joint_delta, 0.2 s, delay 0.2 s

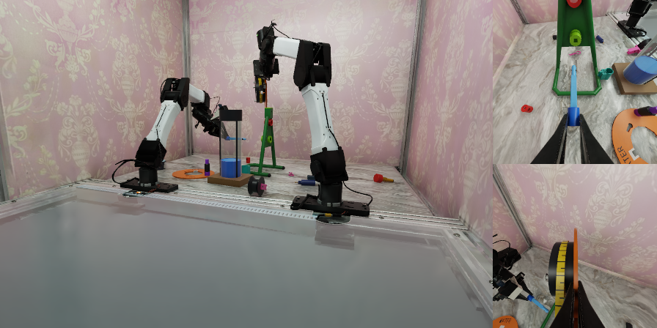R joints 43 110 126 -37 23 4, 442 19 413, 89 30 -33, 35 -94 8, 5. L joints 5 133 122 -92 54 110, 420 199 151, -7 -82 -57, -99 11 -4, 16. Camera -796 -343 273, 92 33 -19, 34 -94 0

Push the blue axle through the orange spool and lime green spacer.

R500500500500500500495 L499502505484505504484
